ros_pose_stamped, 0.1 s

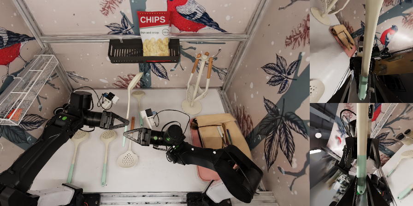R 194 56 307, 3 97 23, 50 19 -85, 19. L 232 64 328, -2 -97 -24, -45 -21 87, 43. Camera -113 -56 874, 64 0 -77, -1 -100 0
right_pose: {position: {x: 0.1941, y: 0.0557, z: 0.3068}, orientation: {x: -0.601, y: -0.151, z: -0.211, w: 0.756}}
right_gripper: {position: 0.0189}
left_pose: {position: {x: 0.2315, y: 0.0639, z: 0.3278}, orientation: {x: 0.765, y: -0.186, z: 0.135, w: 0.601}}
left_gripper: {position: 0.0430}

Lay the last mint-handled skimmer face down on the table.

right_gripper: {position: 0.0000}
left_pose: {position: {x: 0.2339, y: 0.0605, z: 0.3326}, orientation: {x: 0.759, y: -0.199, z: 0.152, w: 0.602}}
left_gripper: {position: 0.0427}
